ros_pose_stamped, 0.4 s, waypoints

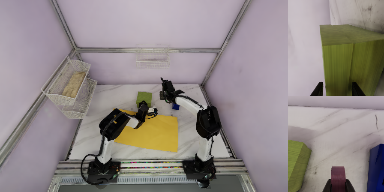R 492 -119 146, 68 5 -73, 8 -100 1, 18. L 451 49 76, 94 -10 -32, -31 6 -95, 39. Camera -122 60 885, 63 -1 -78, -1 -100 1
right_pose: {position: {x: 0.4922, y: -0.1186, z: 0.1457}, orientation: {x: -0.930, y: -0.037, z: -0.365, w: 0.011}}
right_gripper: {position: 0.0179}
left_pose: {position: {x: 0.4514, y: 0.0491, z: 0.0759}, orientation: {x: -0.534, y: 0.612, z: -0.428, w: 0.396}}
left_gripper: {position: 0.0385}

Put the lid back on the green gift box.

right_pose: {position: {x: 0.4921, y: -0.1185, z: 0.1445}, orientation: {x: -0.931, y: -0.031, z: -0.363, w: 0.010}}
right_gripper: {position: 0.0139}
left_pose: {position: {x: 0.4506, y: 0.0497, z: 0.0754}, orientation: {x: -0.533, y: 0.615, z: -0.425, w: 0.396}}
left_gripper: {position: 0.0278}
